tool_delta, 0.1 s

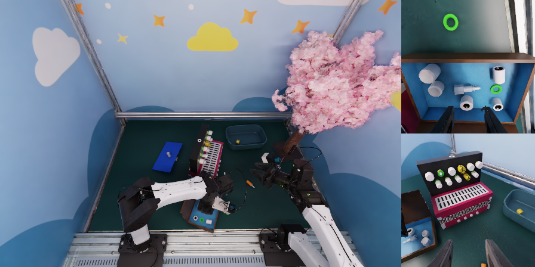R 248 682 383, -69 34 63, 68 2 73, 40. L 42 832 266, 4 100 2, -31 3 -95, 38. Camera 903, 1 76 65, 100 -1 0

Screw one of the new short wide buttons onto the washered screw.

R500500500500500500501 L478495492506500503501
